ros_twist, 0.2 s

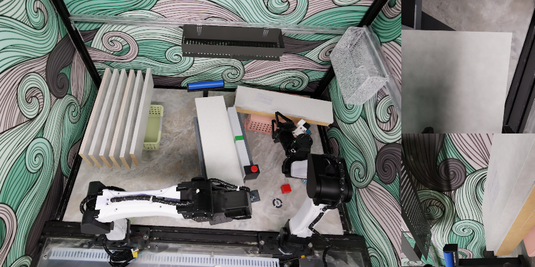R 466 -280 171, 95 31 -1, -1 1 -100, 51. L 83 -49 257, 34 -30 -89, -93 -26 -27, 50. Camera -122 28 1000, 51 0 -86, 4 -100 2

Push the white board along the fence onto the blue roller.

right_twist: {linear: {x: 0.009, y: 0.076, z: 0.051}, angular: {x: 0.03, y: 0.03, z: 0.69}}
right_gripper: {position: 0.052}
left_twist: {linear: {x: 0.094, y: 0.013, z: 0.012}, angular: {x: 0.00, y: 0.02, z: -0.02}}
left_gripper: {position: 0.050}
